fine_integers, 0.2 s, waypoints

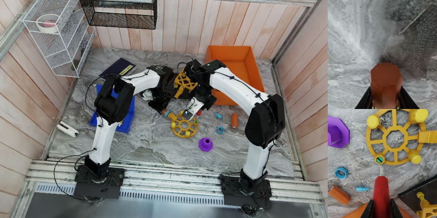R 293 -100 137, 3 -4 -100, 60 80 -2, 21. L 336 70 25, -9 -14 -99, 86 -51 0, 30. Camera -186 33 894, 52 3 -85, 7 -100 1
29305,-10003,13699,9882,29414,-483,2124,33637,6968,2480,26477,15156,-2244,2996

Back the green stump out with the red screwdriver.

28697,-9823,14267,9817,29744,-207,0,33616,6918,2505,26488,15208,-2338,0
